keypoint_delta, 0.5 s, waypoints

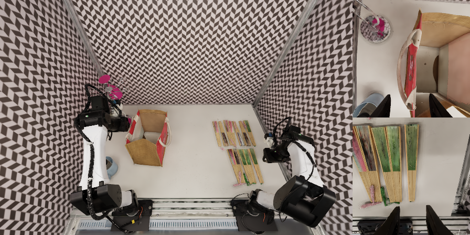R 474 736 314, 1 99 12, 100 -1 1, 35. L -271 582 429, 10 84 53, 99 -11 -2, 49. Camera 872, -1 77 64, 100 1 0

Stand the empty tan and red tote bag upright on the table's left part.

R500500501495500499504500499 L501500501512495501504499505
